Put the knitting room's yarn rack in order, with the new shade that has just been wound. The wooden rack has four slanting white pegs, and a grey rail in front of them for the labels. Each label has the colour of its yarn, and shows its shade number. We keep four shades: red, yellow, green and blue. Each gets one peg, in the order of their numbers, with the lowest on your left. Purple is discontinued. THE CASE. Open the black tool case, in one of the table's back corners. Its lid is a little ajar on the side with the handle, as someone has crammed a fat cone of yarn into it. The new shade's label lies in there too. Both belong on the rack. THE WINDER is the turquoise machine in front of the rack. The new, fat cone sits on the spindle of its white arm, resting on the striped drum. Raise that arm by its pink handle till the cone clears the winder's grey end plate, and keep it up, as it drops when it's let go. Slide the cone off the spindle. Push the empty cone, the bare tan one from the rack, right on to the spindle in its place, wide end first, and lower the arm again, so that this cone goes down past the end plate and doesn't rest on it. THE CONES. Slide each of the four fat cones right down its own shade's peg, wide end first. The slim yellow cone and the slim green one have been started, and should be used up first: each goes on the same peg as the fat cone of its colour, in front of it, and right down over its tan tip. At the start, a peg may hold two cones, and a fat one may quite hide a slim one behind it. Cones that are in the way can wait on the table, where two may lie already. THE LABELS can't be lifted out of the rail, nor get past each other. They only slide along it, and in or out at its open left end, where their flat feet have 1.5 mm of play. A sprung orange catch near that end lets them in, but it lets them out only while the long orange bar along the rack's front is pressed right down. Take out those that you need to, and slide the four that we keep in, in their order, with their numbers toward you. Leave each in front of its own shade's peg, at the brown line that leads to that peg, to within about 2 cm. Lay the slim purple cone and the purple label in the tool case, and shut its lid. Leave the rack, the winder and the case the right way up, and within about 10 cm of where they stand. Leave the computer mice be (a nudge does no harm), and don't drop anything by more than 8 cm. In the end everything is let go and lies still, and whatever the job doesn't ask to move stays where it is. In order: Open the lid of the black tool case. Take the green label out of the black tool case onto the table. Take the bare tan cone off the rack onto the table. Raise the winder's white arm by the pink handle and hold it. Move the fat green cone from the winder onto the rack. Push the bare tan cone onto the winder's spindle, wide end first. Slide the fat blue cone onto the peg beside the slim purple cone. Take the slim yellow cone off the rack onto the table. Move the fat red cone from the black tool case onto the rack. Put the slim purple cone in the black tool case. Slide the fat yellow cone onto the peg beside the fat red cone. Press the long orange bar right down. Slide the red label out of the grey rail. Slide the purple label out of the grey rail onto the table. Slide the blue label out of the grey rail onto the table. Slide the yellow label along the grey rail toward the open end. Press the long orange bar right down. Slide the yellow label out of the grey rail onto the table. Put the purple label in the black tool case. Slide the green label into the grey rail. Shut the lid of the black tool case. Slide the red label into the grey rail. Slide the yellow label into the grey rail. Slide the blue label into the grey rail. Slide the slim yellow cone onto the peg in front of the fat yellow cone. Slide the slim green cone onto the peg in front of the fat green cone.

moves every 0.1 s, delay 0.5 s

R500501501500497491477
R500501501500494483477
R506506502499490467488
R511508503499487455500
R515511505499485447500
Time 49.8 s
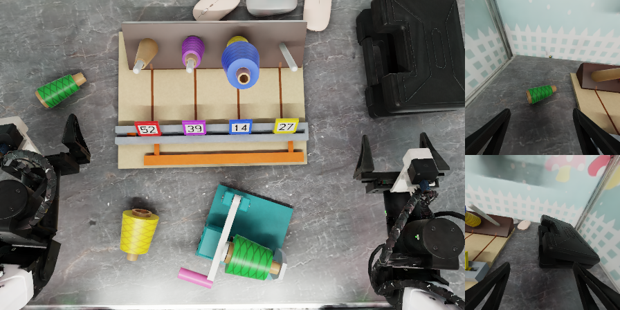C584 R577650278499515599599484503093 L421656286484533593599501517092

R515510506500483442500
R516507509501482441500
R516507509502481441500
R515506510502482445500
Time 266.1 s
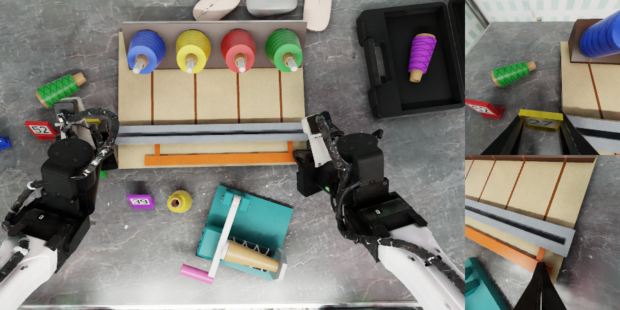C584 R538675273460580545590525536000 L437667287484564575599510513044

R501506495497500499500
R501506495497500499500
R501506495497500499500
R501506495497500499500
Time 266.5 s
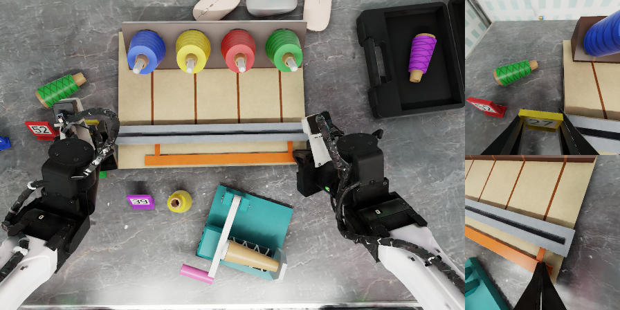C584 R538675273460580545590525536000 L437668286482565574598512514044

R501506495497500499500
R501506495497500499500
R501506495497500499500
R501506495497500499500
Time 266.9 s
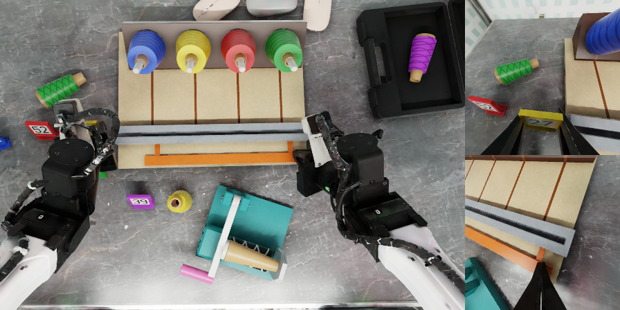C584 R538675273460580545590525536000 L436668286482565574598512514044

R501506495497500499500 L494500498499501501490
R501506495497500499500 L488498496497502501490
R501506495497500499500 L470491489496498500490
R501506495497500499500 L458483482496495499490
R501504493496500499500 L446480476499492498490
R502503491495500499500 L441488469499492498490
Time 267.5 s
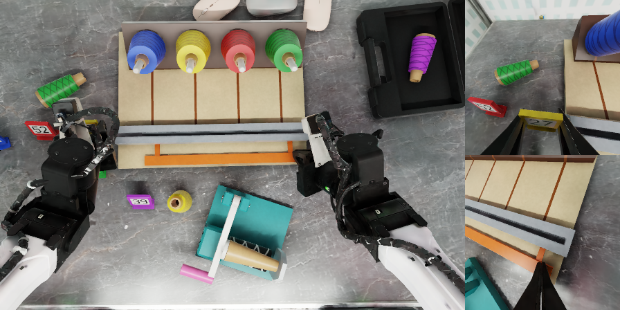C584 R538675273460580545590525536000 L436668286481565574598512514044

R502495491494500499500 L438505464497493498490
R502486491495500499500 L438512465497495497490
R501478491495500499500 L444516471498496497490
R501472492 L450516476500498497490
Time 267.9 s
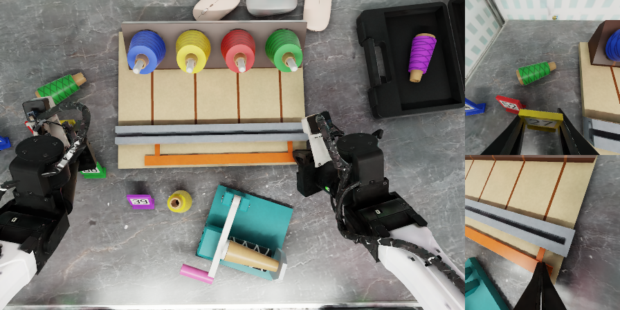C584 R538675273460580545590525536000 L422661285475565572597511524044

R501473495499500500500 L464515484503500498490
R499469504504500501500 L473514490504501499490
R498471508507500501500 L490518497503503499490
R497474510508500502500 L500521501502504499490
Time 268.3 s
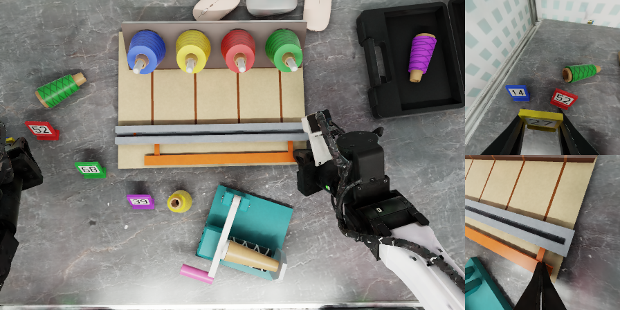C584 R539673272461581543590525535000 L396662273464567565591511540044

R497476511508500502500 L507519501502505499490
R497476511508500502500 L507516499501504499490
R497476511508500502500 L506508500502503499490
R497476511508500502500 L505503501502503500490
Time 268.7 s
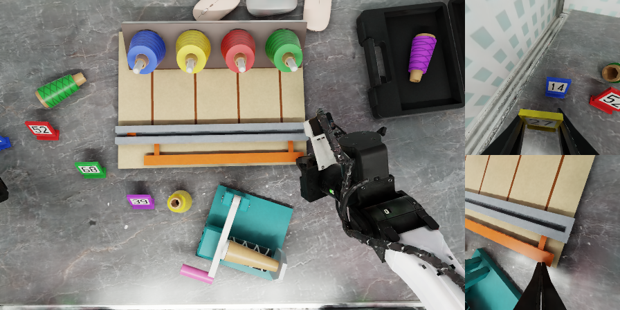C584 R540672268462585537591526533000 L383668266460568562588509546044

R497479510507500501500 L505502500502503499490
R498486507505500501500 L506503499501503499490
R499495503 L506504498501503499490
L506504498501503499490
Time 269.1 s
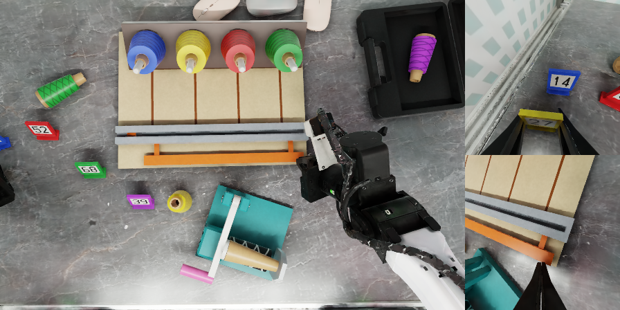C584 R540671268462585538591526533000 L383673266462569562589509545044

L505503499
L503501500
hold
hold
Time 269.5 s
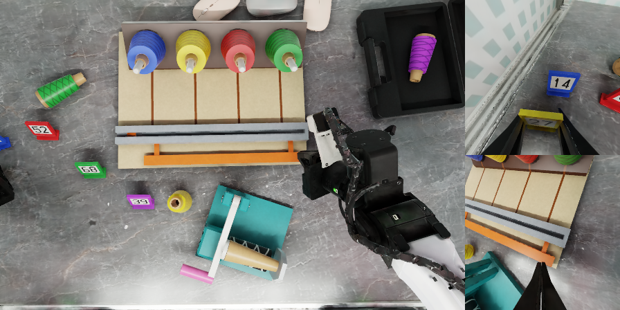C584 R539666271461581543590525535000 L383673267462568563589509545044

hold
hold
hold
hold
